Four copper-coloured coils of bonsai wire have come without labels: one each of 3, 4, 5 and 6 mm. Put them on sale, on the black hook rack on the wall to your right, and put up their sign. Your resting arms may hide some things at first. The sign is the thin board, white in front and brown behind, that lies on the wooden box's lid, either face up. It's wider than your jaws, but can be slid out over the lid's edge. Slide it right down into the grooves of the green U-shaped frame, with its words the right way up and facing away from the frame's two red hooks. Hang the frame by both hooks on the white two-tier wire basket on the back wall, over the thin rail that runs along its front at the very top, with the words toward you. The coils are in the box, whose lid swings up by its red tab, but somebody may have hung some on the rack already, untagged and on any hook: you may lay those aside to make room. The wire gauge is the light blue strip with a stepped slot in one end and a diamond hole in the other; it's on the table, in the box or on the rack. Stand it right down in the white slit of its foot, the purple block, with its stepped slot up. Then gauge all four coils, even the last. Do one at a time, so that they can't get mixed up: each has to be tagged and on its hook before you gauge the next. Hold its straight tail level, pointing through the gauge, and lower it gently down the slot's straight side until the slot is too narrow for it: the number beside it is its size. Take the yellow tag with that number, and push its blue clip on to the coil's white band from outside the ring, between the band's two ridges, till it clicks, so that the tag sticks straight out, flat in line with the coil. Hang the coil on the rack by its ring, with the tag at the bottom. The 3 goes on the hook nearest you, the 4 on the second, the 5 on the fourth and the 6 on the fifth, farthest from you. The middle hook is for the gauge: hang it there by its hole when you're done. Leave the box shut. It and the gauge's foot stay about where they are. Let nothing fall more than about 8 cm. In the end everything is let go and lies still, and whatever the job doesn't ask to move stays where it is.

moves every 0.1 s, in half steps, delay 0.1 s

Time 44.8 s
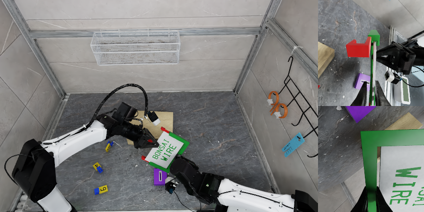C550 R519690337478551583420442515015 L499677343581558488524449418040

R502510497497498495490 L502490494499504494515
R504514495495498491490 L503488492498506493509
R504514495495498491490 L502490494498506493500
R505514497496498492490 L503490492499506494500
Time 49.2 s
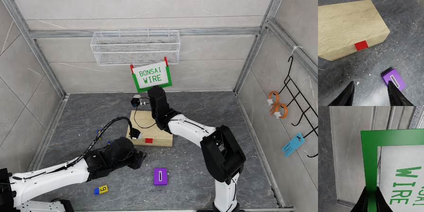C550 R494653411491516598484402514015 L480691341542571557588485455055

R499464563510516526490 L494506536518460504500
R508474565507512521490 L498500542520460503500
R514482570504508514490 L501494544522458502500
R513480577503508512490 L506494543520460503500
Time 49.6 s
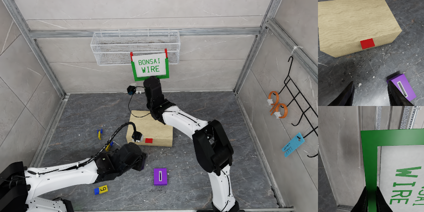C550 R492648422495511599494401511015 L480696343530571563593491465055

R514484570503506510490 L505492542522462502500
R509492543501502508490 L499484537518468499500
R504500521499498507490 L502486540520468501500
R503502510501498506490 L506488541519470502500
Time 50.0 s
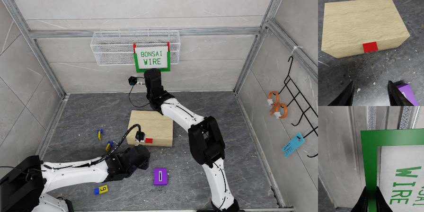C550 R494646430499511599495401511015 L482697346522570568597495475055

R502498507502498507490 L511492541518470504500
R504494508504500508490 L507494536516472502500
R504492508504500508490 L502492532516474502500
R505492507504500508490 L499492530515476504500
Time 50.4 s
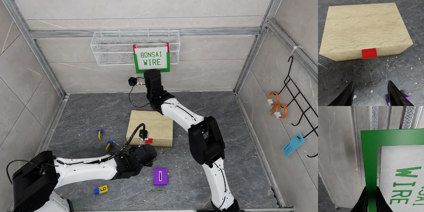C550 R493647430498512599496401512015 L485698350516568572598496482055

R505492507503500505490 L499492527515478504500
R505492504 L499494527513478506500
R502492501 L494496523513480506500
R500492500 L492494519512482507500
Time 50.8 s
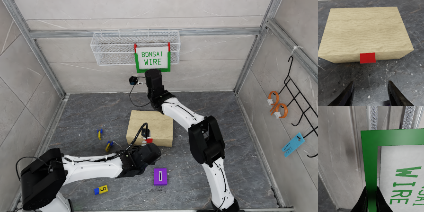C550 R494647431498511599498401511015 L487699352513566574599496486055

R498494499 L486494514512484507500
R498496499 L487492513511486506500
L487492513511486506500
L487492513511486506500
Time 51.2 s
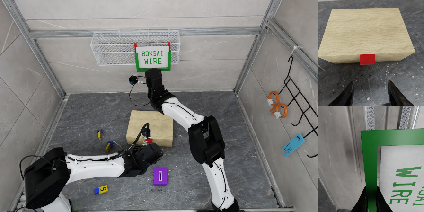C550 R494646431498510599499401510015 L487699353511566575599497488055

L488492511509488505500
L488494508508492503500
L491494505506494502500
L495498503
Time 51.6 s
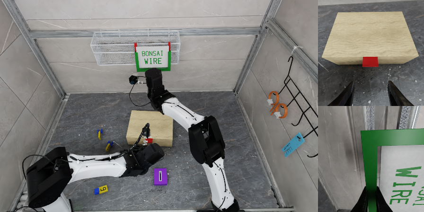C550 R494646431498510599499400510015 L486698354506563577600499492055

hold
hold
hold
hold
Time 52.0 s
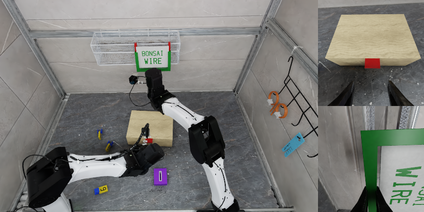C550 R494646431498510599499400510015 L485698354505562578600500494055

R500490513501500498490
R502478527504502498490
R500474538
R505480542502502497490
R509500540497502495490
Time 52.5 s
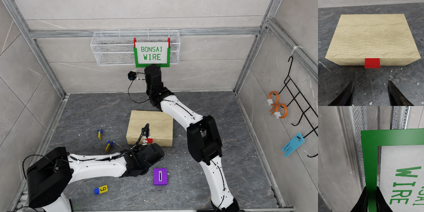C550 R493640436498504600501400504015 L485698354505562578600500494055

R506516538493502492490
R502526532492500491490
R500530528492498491490
R501530518491498493490
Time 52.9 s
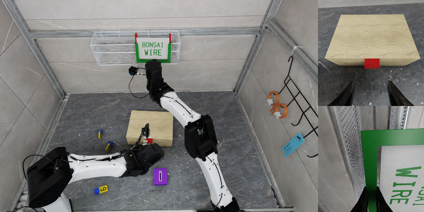C550 R494641441499504600501400504015 L485698354505562578600499494055

R503526515492500494490
R504524508494500495490
R503526505495500496490
R505534504497500495490
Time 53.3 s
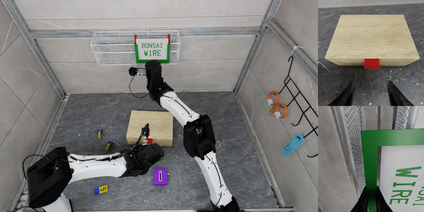C550 R493642442498505600500400505015 L485697354505562578600499494055

R505544504497500495490
R506548502497502495490
R507542501497502495490
R508534499497502495490
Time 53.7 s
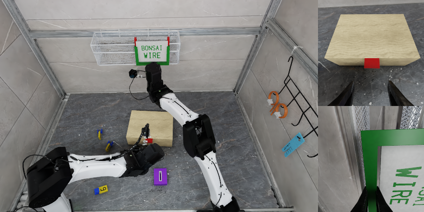C550 R493646442497505600500400505015 L485698354505562578600499493055

R508534499497502495490
R510532497497502495490
R510532497
R510524497
